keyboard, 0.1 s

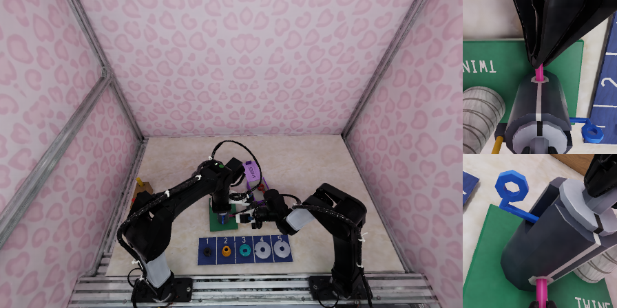R 11 841 372, -92 37 13, -8 -50 86, 6. L -42 768 368, 0 100 1, 7 1 -100, 12. Camera 884, -1 77 64, 100 1 0

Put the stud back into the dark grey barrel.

R> a2 x6 L> x12
